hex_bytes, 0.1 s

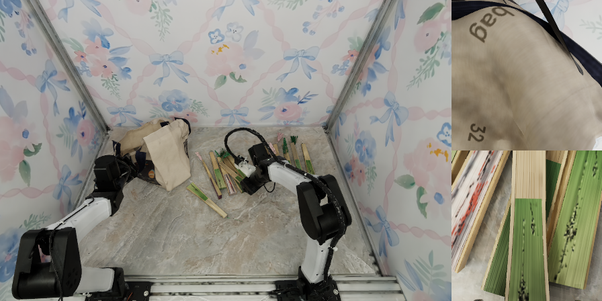R 98 847 503, -25 93 27, 72 -1 69, 56. L -374 710 544, -11 33 94, -47 -85 24, 7. Camera 889, 0 78 63, 100 0 0

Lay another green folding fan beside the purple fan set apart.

8057FA7FD7FC80680262F800800800800800800FFF
